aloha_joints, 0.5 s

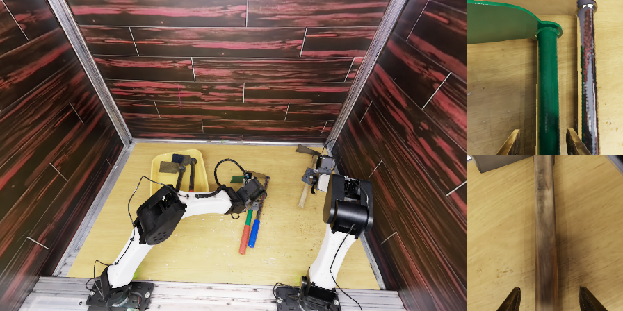R joints -14 114 65 1 -1 16, 480 -421 45, 65 -15 -75, -42 -89 -18, 49. L joints -56 132 95 -18 -20 -42, 361 -129 37, 58 -27 -77, -20 -96 19, 37. Camera -116 -69 826, 68 2 -73, 3 -100 0
[-0.977, 2.297, 1.660, -0.306, -0.350, -0.735, 0.41, -0.246, 1.989, 1.141, 0.010, -0.018, 0.279, 0.55]

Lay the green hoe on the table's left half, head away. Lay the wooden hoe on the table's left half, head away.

[-0.984, 2.367, 1.710, -0.308, -0.352, -0.739, 0.41, -0.228, 2.060, 1.160, 0.012, -0.010, 0.279, 0.55]
